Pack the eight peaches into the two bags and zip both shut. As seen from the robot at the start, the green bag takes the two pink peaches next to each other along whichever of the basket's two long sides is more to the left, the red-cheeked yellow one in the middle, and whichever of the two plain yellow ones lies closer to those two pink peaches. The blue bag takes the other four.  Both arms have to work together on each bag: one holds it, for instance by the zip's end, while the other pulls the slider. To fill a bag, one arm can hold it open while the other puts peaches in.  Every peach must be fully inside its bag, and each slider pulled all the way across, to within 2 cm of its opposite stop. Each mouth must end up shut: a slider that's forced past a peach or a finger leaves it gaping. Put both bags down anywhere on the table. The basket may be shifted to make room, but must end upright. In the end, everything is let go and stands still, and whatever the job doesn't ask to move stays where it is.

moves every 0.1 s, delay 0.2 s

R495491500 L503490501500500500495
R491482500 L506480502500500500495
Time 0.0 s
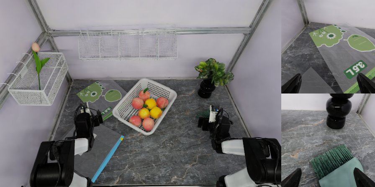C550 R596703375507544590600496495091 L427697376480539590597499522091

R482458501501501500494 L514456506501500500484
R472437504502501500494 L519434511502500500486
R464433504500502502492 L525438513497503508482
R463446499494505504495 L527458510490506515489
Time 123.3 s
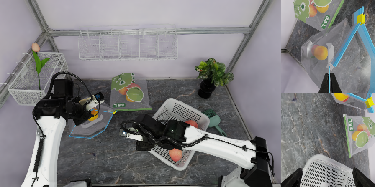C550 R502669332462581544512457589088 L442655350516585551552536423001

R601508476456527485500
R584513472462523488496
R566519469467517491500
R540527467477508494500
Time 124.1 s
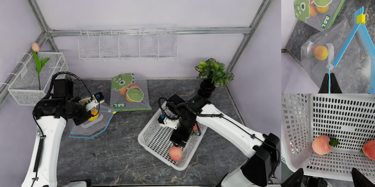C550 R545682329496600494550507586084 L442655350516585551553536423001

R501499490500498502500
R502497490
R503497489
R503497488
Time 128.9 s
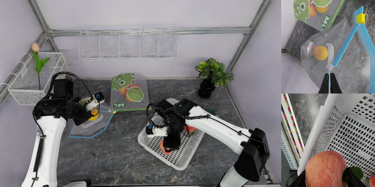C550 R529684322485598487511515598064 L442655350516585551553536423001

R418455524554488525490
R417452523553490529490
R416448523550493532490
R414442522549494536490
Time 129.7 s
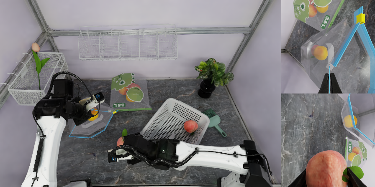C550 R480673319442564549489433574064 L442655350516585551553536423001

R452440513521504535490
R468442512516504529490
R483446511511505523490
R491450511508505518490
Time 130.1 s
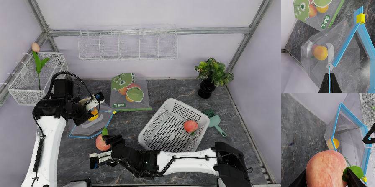C550 R460670320427537557505419558064 L442655350516585551553536423001

R495456510506505515490
R497461509505505512490
R498465508505505511490
R498467508505505510490
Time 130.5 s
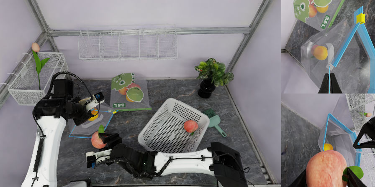C550 R457665321424528559512417555064 L442655350516585551553536423001

R498470507504504510490
R499480505503502507490
R500489502501501504490
R501496501
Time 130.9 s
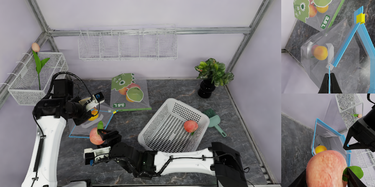C550 R456659322424520562520416551064 L442655350516585551553536423001

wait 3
R496503506
R491506511
R482514521
R475525528
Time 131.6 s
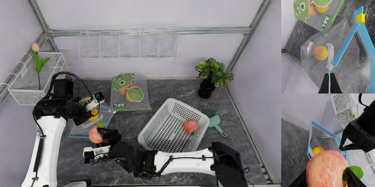C550 R456657323424517563522416550064 L442655350516585551553536423001

R477536531498499496490
R481540528498499495490
R484535523496498494490
R484531520495497494490
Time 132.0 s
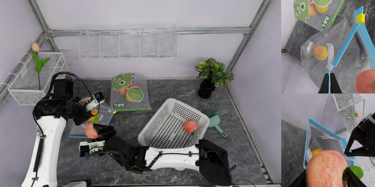C550 R449663331425518564523417550064 L442655350516585551553536423001

R485530521493498492490
R488534523491498489490
R490538521490498488490
R493541518489498487490
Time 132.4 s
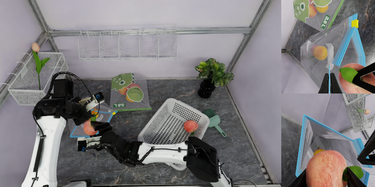C550 R444668337425522563520417552064 L442655350516585551553536423001

R496538512490499488490
R498535508491499490490
R501529503493499492490
R502524502494499494490
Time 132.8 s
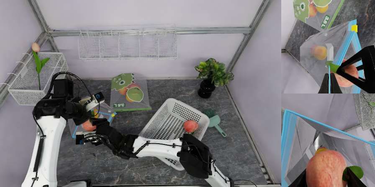C550 R441673343427530561514419557064 L442655350516585551553536423001

R503522502495499495522
R502519503496500496522
R502519503496500496516
R502519503496500496500
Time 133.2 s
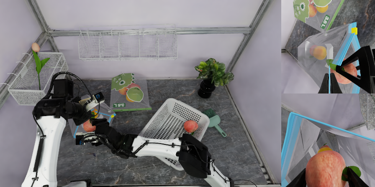C550 R441675343428534560511420559076 L442655350516585550553536423001

R502517503496500496500
R502513502497500497500
R506503496 L500499500502500502499
R510495491 L500498500504500503499
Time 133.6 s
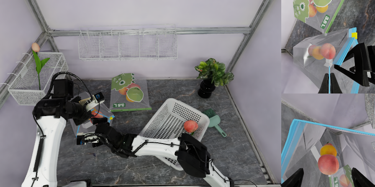C550 R441679344428537559509421561084 L442655350516585550553536423001

R522486481 L500497501506500505499
R534476472 L498493501509500506499
R544456464502500503500 L497492501508499505499
R545440458503500506500 L496492502506499504499
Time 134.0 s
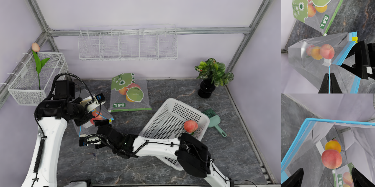C550 R445683342431543558506423563084 L443656350516585551551537423001

R556445466499506503500 L497493504505499503499
R568460478494513498500 L498495504503500502499
R584484498488523491500 L499496503503500502499
R596504510483530485500 L499496502
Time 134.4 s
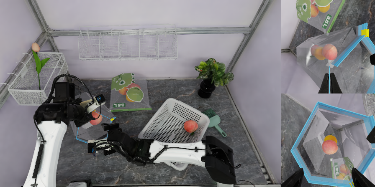C550 R459670332430542558507424564084 L442655349513583554551541424001

R604517516480534481500 L500497501
R611523519479537479500 L500497500
R615521520480539479500
R614514517482540480500
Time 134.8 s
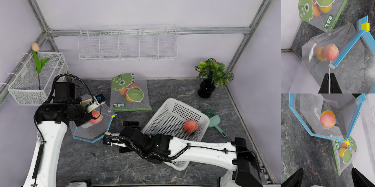C550 R483668334451559565517434573084 L442654350512582556550543425001

R612507514484540482500
R612504512486539482500
R612503510487539481500
R611502508488538481500
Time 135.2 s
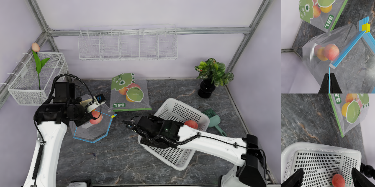C550 R514676342491578562535444575084 L442654350512582556550544426001

R600506507491533482500
R590512507492529482500
R564522504495517486500
R544531502496508489500
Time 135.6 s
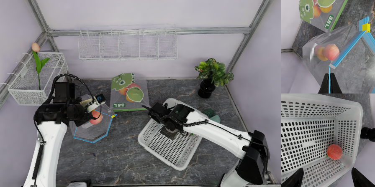C550 R545679349526584547556447564084 L442654350512582556550544425001

R524529499498501492500
R512520502501498495500
R506509503502497497500
R506504502501497496500
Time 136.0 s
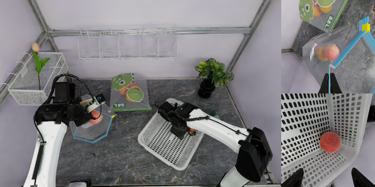C550 R558687350538584538560446559084 L442654350512582556550544425001

R507501500501497496500
R508501498500498495500
R508501497499498495500
R509501496499498494500
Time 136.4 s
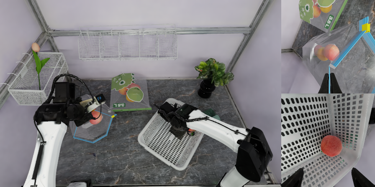C550 R557689351537584540560446559084 L442654350512582556550544425001

R508500496499498495500
R507499497500498496500
R504498498
R502497499
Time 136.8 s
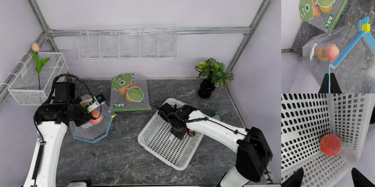C550 R558689351539583540558445560084 L442654350512582556550544425001

R501496499
R500496499
R500497499
R500498499
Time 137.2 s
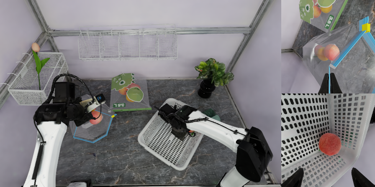C550 R559690351541582540556443560084 L442654350512582556550544426001

hold
hold
hold
R502506503501505501500
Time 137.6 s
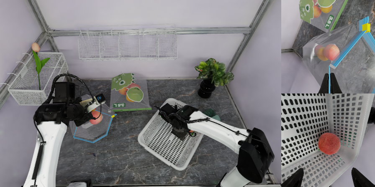C550 R560689351540582541556443560084 L442654350512582556550544426001

R505512506503509501500
R511523513506516501500
R516534519509522501500
R516537521507518501500
R514535520506511502500
R511529520505506502500
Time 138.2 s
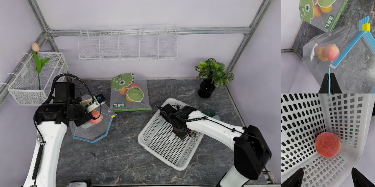C550 R564694353545581538563441550084 L442654350512582556550544426001

R509527521505503502500
R507525520503501501500
R506525517
R503519514
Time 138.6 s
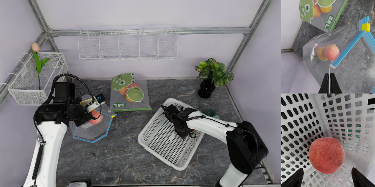C550 R569703357547580537568440543084 L442654350512582556550544426001

R501516512
R500512509
R500510506
R500509504500500500466
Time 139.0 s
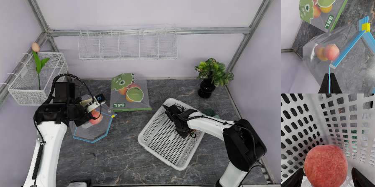C550 R571706360547580538568440542084 L442654350512582556550544426001

R499509503499500500466
R499508503499500500482
R499508503499500500486
R499507503499500500486
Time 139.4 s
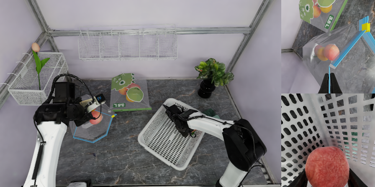C550 R571707360547580539568440542066 L442654350512582556550544426001

R499505502500500500486
R495496499
R491488495
R480469488
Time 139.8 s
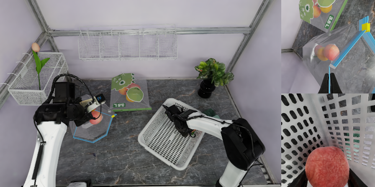C550 R571708361547579539567439542066 L442654350512582556550544426001

R471451481
R451444476503492505490
R442444470506484508490
R434451465509476510490
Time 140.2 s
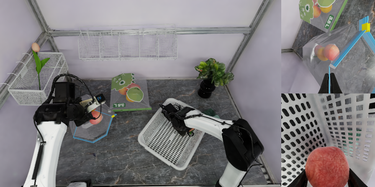C550 R564701359546579540566440544066 L442654350512582556550544426001

R426454467511471512490
R419457472514467514490
R414457476516465515490
R412454479518465516490
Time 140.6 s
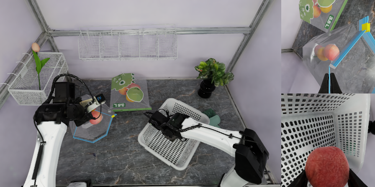C550 R543689349527579555557441557066 L442654350512582556550544426001

R410452479520465517490
R409450479522465518490
R407446479524465519490
R406445478525466520490
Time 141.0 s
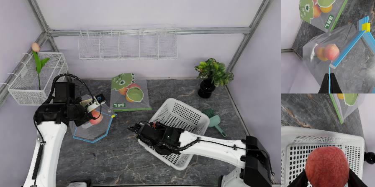C550 R520683341499574568542439567066 L442654350512582556550544426001

R406446477526466520490
R405450475526467519490
R404453473526468519490
R411453472524471519490
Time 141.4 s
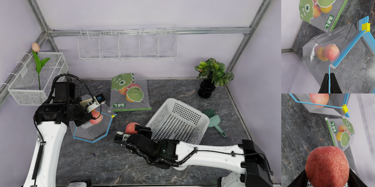C550 R490671333459553574526429565065 L442654350512582556550544426001

R418447473522473521490
R437443478518479521490
R453444482514484520490
R470453485509489516490
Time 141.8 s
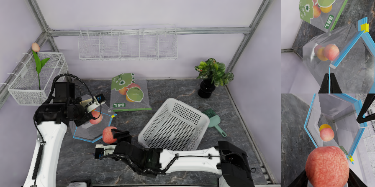C550 R469670327439538569515419557065 L442654350512582556550544425001

R480462487505492513490
R486469488503494511490
R488474488502495509490
R489476489501495509490
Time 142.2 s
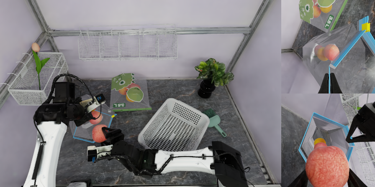C550 R460662326429524566517415551065 L442654350512582556550544425001

R490477489501496508490
R491479490501496507490
R494485494500498505490
R498493498
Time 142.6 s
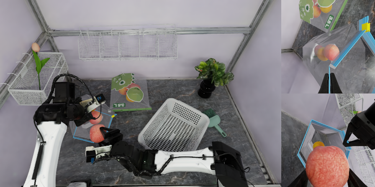C550 R458659324426521564520416550065 L442654350512582556550544425001

R501498500
hold
hold
hold
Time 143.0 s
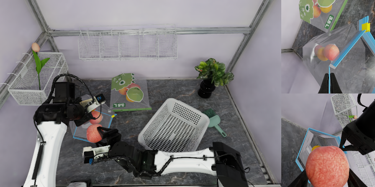C550 R456656323424518563522416550065 L442654350512582556550544425001

hold
hold
hold
hold
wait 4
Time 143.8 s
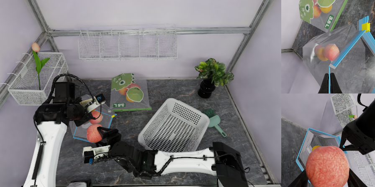C550 R456656323424518563522417551065 L442654350512582556550544425001

hold
hold
hold
R499505503
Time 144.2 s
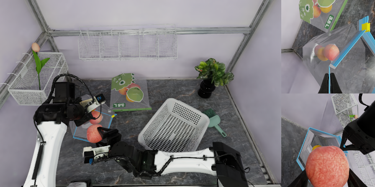C550 R456656323424519563521417551065 L442654350512582556550544425001

R496511505
R490525510
R485539516
R481546521499499498490
R481544526497499496490
R482529528496499496490
R480514528496499498490
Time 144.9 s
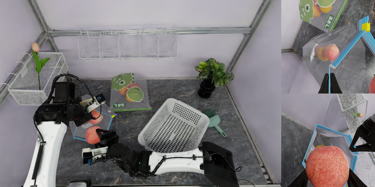C550 R453666325425521563520416551065 L442654350512582556550544425001

R479512526495498496490
R481520526494498494490
R482530526493498491490
R484535525492498489490
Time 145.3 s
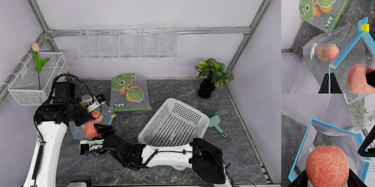C550 R447668334426523563519418553065 L442654350512582556550544425001

R486535522493498489490
R488532519493498490490
R491527514495498492490
R493525511496498494490
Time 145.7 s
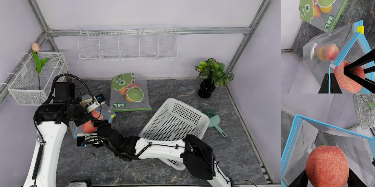C550 R443672341427531561514420558065 L442654350512582556550544425001

R497522507497498495490
R497520506497499496490
R498518505498499497522
R497516505498499497522
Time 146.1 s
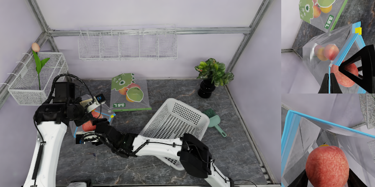C550 R441674343428535560511421560065 L442654350512582556550544425001

R498516505498499497516
R498516505498499497500
R499515505
R499511504
